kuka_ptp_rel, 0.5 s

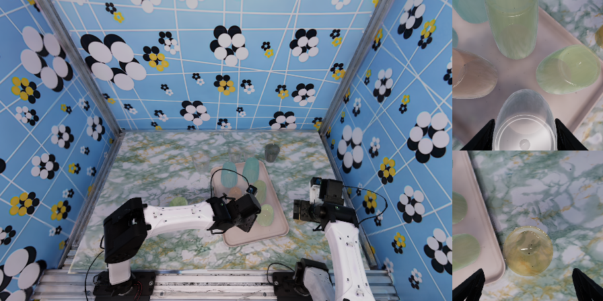R joints -14 52 40 -52 -3 -6, 215 -348 127, 45 -6 -89, -12 -99 0, 91. L joints -68 110 79 -28 -15 -30, 218 -115 88, 41 -35 -84, -57 -82 6, 61. Camera -112 -50 876, 63 1 -77, 0 -100 -1

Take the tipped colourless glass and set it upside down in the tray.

R: PTP_REL {A1 -0.19, A2 -0.11, A3 0.05, A4 -0.17, A5 -0.23, A6 -0.14}
R: GRIP(91.1)
L: PTP_REL {A1 0.05, A2 -0.09, A3 -0.43, A4 0.64, A5 -0.01, A6 0.12}
L: GRIP(20.0)
